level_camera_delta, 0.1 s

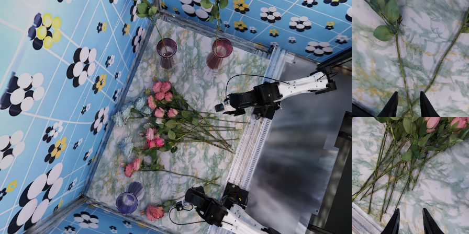R 233 1019 102, -47 86 -19, -27 6 96, 30. L 82 1089 -323, -31 95 -6, -28 -3 96, 29. Camera 1210, 0 100 6, 100 0 0

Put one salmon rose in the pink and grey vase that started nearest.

R497510490505525484499 L493476515500531509501
